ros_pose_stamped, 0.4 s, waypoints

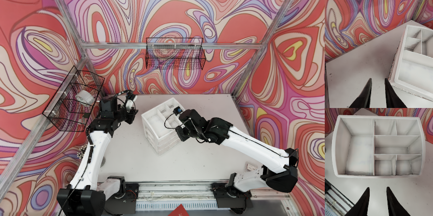R 237 -14 272, 54 37 -76, 58 -82 2, 34. L 341 223 295, 73 -42 -54, -54 -84 -7, 24. Camera -123 75 879, 63 -1 -77, -1 -100 0
right_pose: {position: {x: 0.2372, y: -0.0143, z: 0.2717}, orientation: {x: -0.893, y: -0.286, z: -0.334, w: 0.098}}
right_gripper: {position: 0.0337}
left_pose: {position: {x: 0.3409, y: 0.2227, z: 0.2952}, orientation: {x: 0.838, y: -0.260, z: 0.468, w: 0.105}}
left_gripper: {position: 0.0236}

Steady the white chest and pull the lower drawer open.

right_pose: {position: {x: 0.2160, y: -0.0303, z: 0.2250}, orientation: {x: -0.875, y: -0.275, z: -0.381, w: 0.114}}
right_gripper: {position: 0.0397}
left_pose: {position: {x: 0.3336, y: 0.1821, z: 0.3126}, orientation: {x: 0.819, y: -0.352, z: 0.427, w: 0.151}}
left_gripper: {position: 0.0176}
